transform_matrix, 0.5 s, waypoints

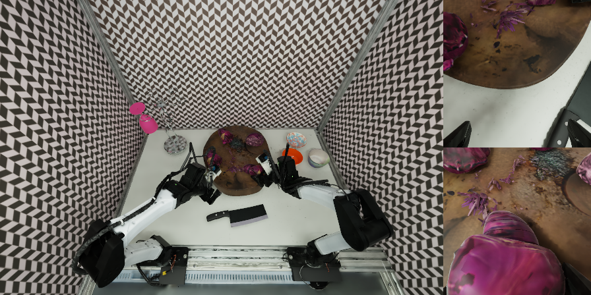R 352 -115 102, 57 57 -59, 70 -71 -1, 83. L 258 110 132, 44 -44 -78, -71 -71 0, 93. Camera -112 46 882, 62 2 -78, 1 -100 -2
right matrix: 0.424 0.700 0.574 0.352 0.407 -0.714 0.570 -0.115 0.809 -0.008 -0.588 0.102; gripper: 0.083
left matrix: 0.549 -0.708 0.444 0.258 -0.554 -0.706 -0.440 0.110 0.625 -0.005 -0.780 0.132; gripper: 0.093

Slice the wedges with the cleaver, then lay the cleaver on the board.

right matrix: 0.424 0.700 0.574 0.352 0.407 -0.714 0.570 -0.115 0.809 -0.008 -0.587 0.103; gripper: 0.073
left matrix: 0.294 -0.912 0.285 0.201 -0.648 -0.409 -0.643 0.097 0.703 0.005 -0.711 0.108; gripper: 0.094
